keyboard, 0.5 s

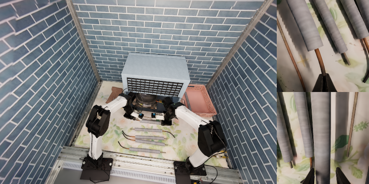R 193 818 370, -20 98 3, 14 -1 99, 35. L -34 827 405, 32 93 -19, -50 -1 -87, 5. Camera 906, 0 77 64, 100 0 0

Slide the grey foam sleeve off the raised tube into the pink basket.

R> d3 s1 x21 L> a1 x5
